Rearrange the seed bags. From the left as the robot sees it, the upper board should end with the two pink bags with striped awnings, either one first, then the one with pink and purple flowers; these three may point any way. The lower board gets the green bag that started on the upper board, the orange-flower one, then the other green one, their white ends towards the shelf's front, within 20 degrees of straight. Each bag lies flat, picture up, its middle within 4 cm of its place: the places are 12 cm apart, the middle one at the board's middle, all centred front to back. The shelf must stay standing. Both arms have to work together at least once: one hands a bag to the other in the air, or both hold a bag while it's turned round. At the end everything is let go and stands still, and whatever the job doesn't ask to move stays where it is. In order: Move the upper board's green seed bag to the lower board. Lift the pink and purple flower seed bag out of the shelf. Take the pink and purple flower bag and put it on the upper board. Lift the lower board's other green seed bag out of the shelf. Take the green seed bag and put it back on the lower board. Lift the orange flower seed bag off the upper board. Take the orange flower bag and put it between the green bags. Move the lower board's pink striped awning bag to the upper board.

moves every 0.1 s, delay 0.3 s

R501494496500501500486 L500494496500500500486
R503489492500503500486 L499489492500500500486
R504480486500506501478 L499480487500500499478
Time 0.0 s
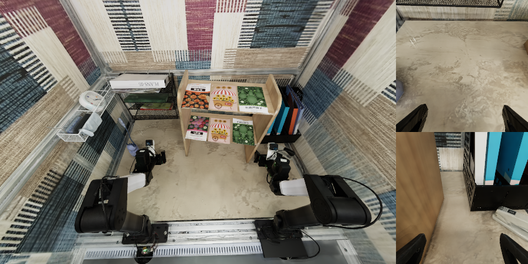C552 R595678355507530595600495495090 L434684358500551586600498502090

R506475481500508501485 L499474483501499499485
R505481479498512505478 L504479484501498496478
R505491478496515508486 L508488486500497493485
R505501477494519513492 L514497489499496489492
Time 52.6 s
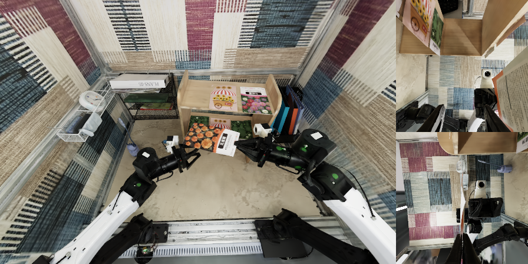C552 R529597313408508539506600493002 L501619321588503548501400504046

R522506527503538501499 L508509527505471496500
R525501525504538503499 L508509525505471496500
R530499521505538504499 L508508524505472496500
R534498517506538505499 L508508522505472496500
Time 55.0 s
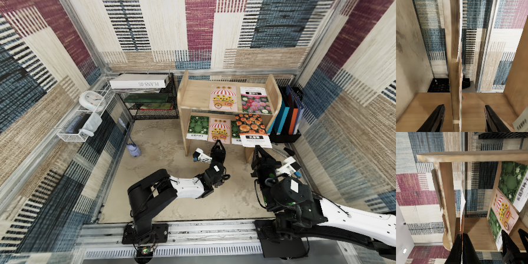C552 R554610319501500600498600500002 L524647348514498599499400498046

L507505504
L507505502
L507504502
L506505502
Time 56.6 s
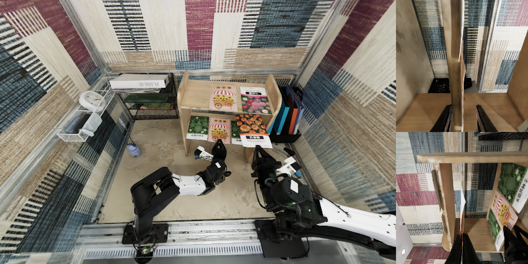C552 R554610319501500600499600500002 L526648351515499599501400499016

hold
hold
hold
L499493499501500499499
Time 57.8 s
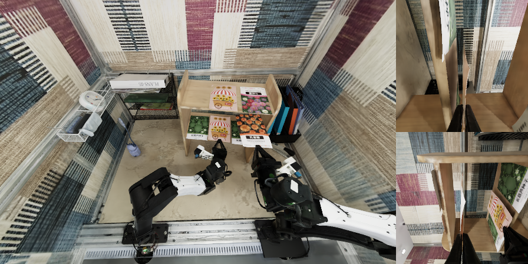C552 R554610319501500600499600500002 L525642350514496599501400496002

R499506510502506501499 L472474464503497500499
R499505510502506502499 L472474464503497500499
R498506510502505502499 L473475464503498500499
R498504510502505502499 L474476464503498501499
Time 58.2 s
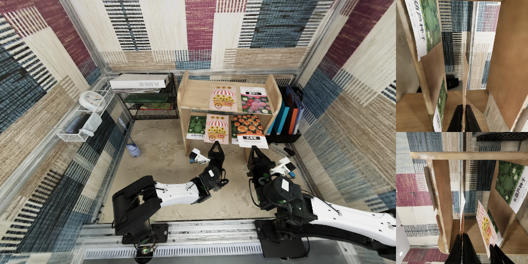C552 R552613321504500600500600500002 L519633339512491599499400491002

R497506510502504502499 L475477463503499501499
R496505510502503502499 L476477463503499502499
R494506511502503501499 L476477464503499502499
R492507511502503501499 L476475466503499502499
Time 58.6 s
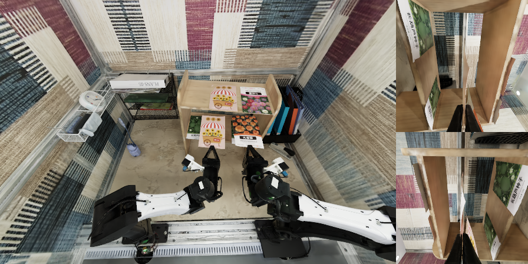C552 R550617324508499600501600500002 L513625328511488599497401488002

R490508512502502501499 L476475467503499502499
R489509513 L477471470504499502499
R488509513502501502499 L477469473504499503499
R486509514503500502499 L478466481505499503499
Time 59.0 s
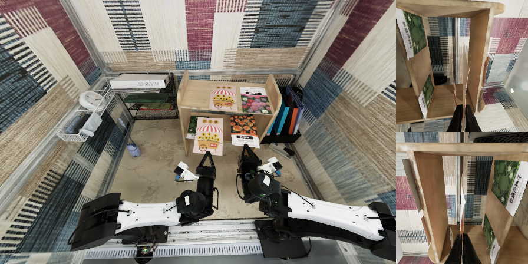C552 R547620326511499599502600501002 L508617316512485598496401485002

R484510514503499502499 L479462487505499503499
R484510515503499502499 L482460499504500502499
R484509515503499502499 L487460507503501502499
R484508515503499502499 L493466519502502504499
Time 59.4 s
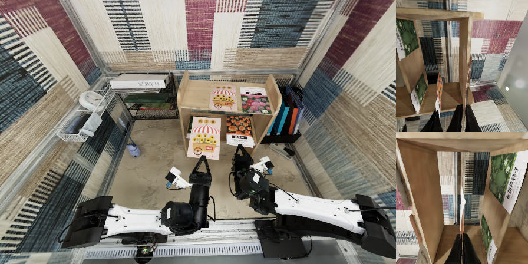C552 R543625330513498599502600501002 L503608308512481598495402482002

R484507515503499503499 L500472528501504506499
R484504515503499503499 L509481534500506508499
R484501515504499504499 L514488536498509509499
R484499514504499504499 L517494538496510509499
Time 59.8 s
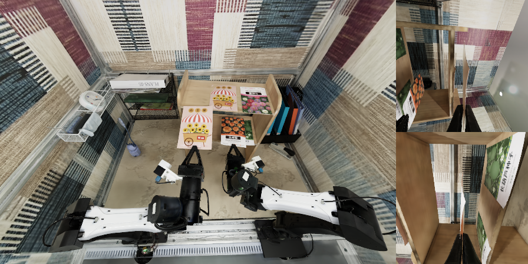C552 R538631334513498599503600502002 L496595312507480598491402480002

R485499514504499504499 L517497538495511508499
R485499514504499504499 L517499538494512506499
R485499515504499504499 L517501539493512506499
R485500515503499503499 L515501539492511505499
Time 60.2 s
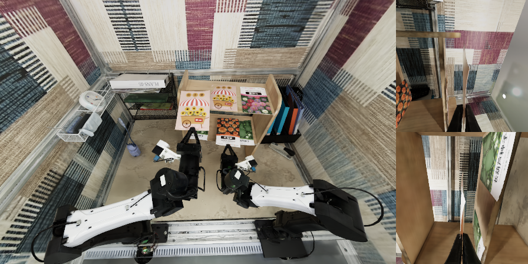C552 R533636337513497599503600502002 L495588325507481598495402481002

R485501515503499503499 L514499538492511504499
R487502517503499503499 L511502536493510502499
R490504518502499502499 L509505532493508502499
R493501515502499502499 L508506520495507501499
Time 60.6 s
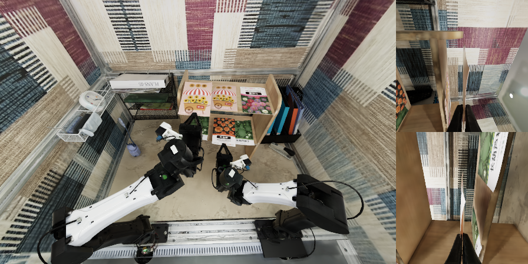C552 R529639340513496599502600503002 L496586339511487599498401487002

R496502516501499503499 L506508514496505501499
R496503517501499504499 L502508510497503500499
R497506518500499503499 L498507510
R497508517 L497505509499501499499
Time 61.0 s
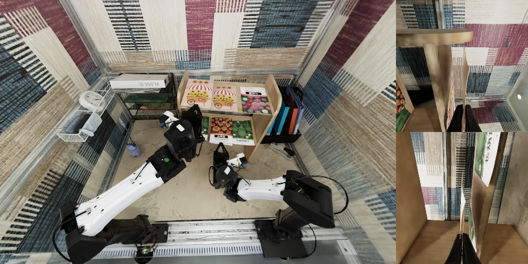C552 R527642344513496599503600503002 L498588350515494599500400494002

R496505513 L498502505
R496504511500498502499 L499502503499501499499
R496504509499498502499 L499504503
R496505509 L499506503499500499499
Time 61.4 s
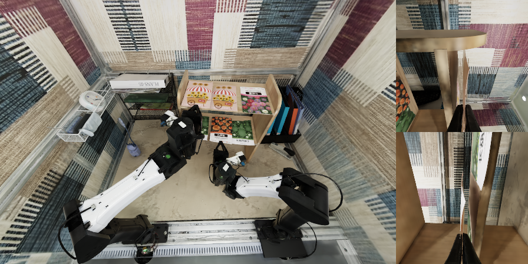C552 R527644348514497599501600503002 L497591354514497599501400497002

R497506510 L498507504
R497507510499499501499 L498508503499499500499
R497505509 L497507502
R497502507 L498506501
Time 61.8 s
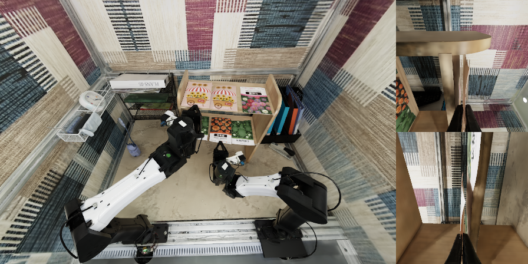C552 R527646349513499599500600501002 L497592355514498599500400498002

R497500507 L498505501
R497499506 L498505500
R497499506 L498505500
R497499506 L498505500
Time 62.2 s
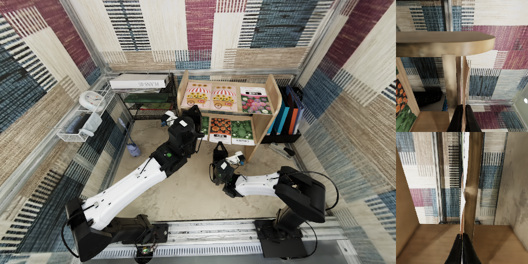C552 R527648349512500599500600500002 L497593356513499599500400499002

R498499505 L498502500
R499499503 L498501500
hold
L499499498
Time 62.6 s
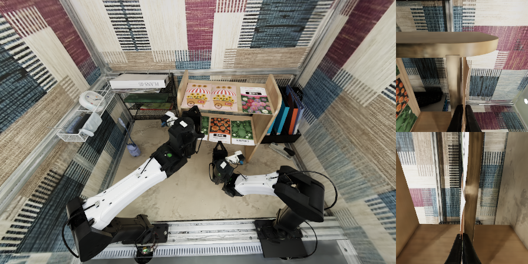C552 R526648350512500599500600500002 L496594356513499599500400499002

L500498498
L500499498
L500499498
L500498498
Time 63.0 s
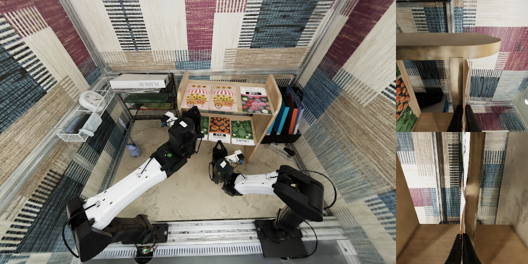C552 R526647351512499599500600501002 L496594356513499599500400499002

L500499499
L500499499
R500500500500501500540 L500499499500500500540
R500500500500501500540 L500498499500500500540
R500500500500501500540 L500499499500500500540
R501500500500500500540 L499499500500500500540
R501499500500501500532 L499498500500500499532
R501497500500501500513 L500498500500500500514
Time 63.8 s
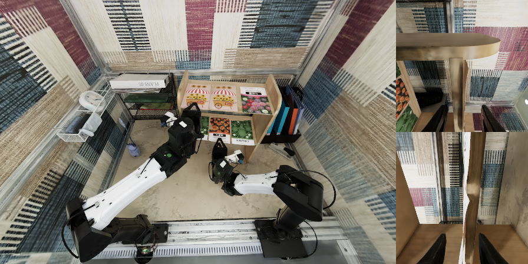C552 R526647351512499599500600501044 L496594356513499599500400499043

R501496500
R501495499
R500495493 L499498494
R500494487 L498498488
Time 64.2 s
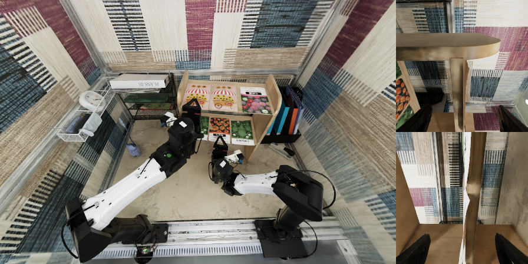C552 R526647351512499599500600501079 L496595356513500599501400500079

R501493478 L495497479
R500491469 L495499472
R506488465 L491497473
R512486467 L487495477
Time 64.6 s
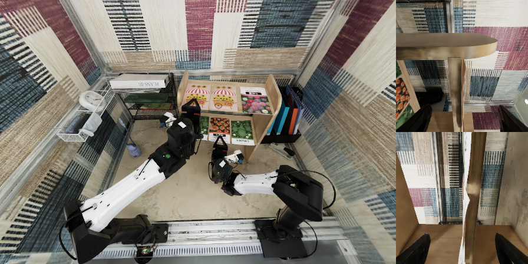C552 R525647351512500599500600500079 L495594354513499599500400499079

R514488477 L489499486
R515489482 L490500489498498502500
R514491484 L492502492498499503500
R513492483 L493501493498499503500
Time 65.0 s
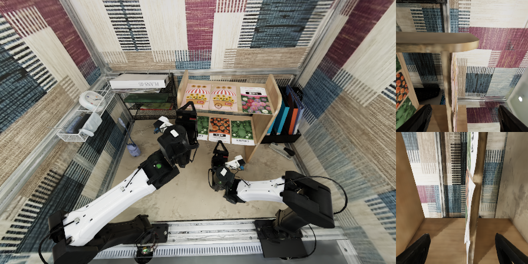C552 R525644342511499599499600501079 L492589345514497599497400497079

R511492484 L493499493498500503500
R509495487 L495499495
R509497489 L496498495
R508498489499500497500 L497496496
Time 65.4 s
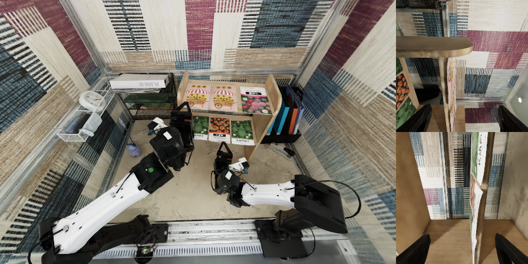C552 R528641338512499599498600502079 L489587342513497599498400498079

R508497489 L496493495
R508497488 L495491494
R508498490 L496491495
R506500492 L498493496
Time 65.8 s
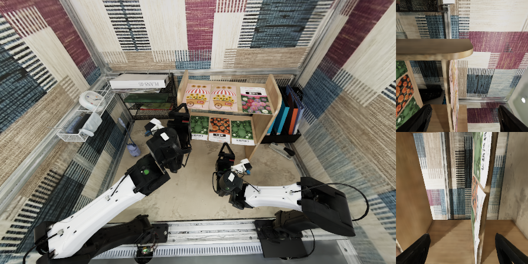C552 R530640336513499599498600502079 L487588341513499599500400499079

R505501494 L500495498
R504501494 L502497499
R504501494 L502497500
R503501494 L502497500
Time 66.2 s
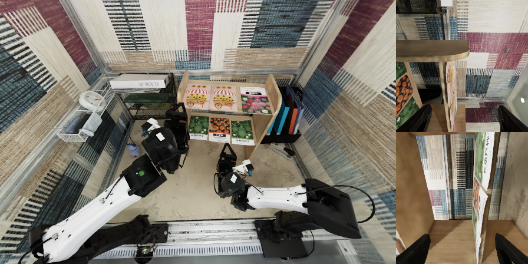C552 R531638334513499599497600502079 L486586339513499599500400499079

R503500496 L501497500
R502500498
hold
L501502501
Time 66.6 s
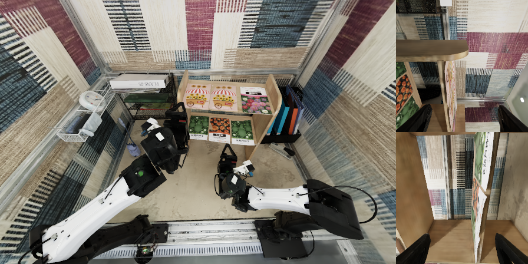C552 R531639333513499599499600501079 L486585339513499599500400499079

L501502501
L501502501
L501502501
hold
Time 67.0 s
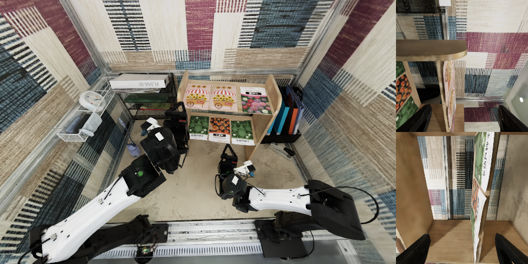C552 R532639333513499599500600501079 L486585339513499599499400499079

hold
hold
hold
hold
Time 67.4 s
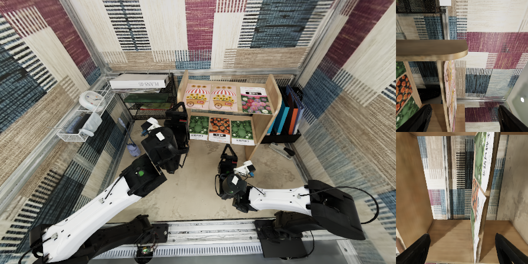C552 R532639333513499599500600501079 L486585339513499599500400499079

hold
hold
hold
hold
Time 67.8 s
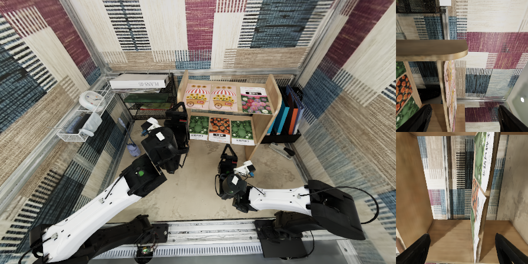C552 R532639333513499599500600501079 L486585339513499599500400499079

hold
hold
hold
hold
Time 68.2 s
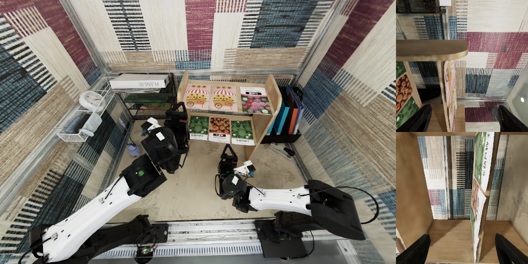C552 R532639333513499599500600501079 L486585339513499599500400499079

done
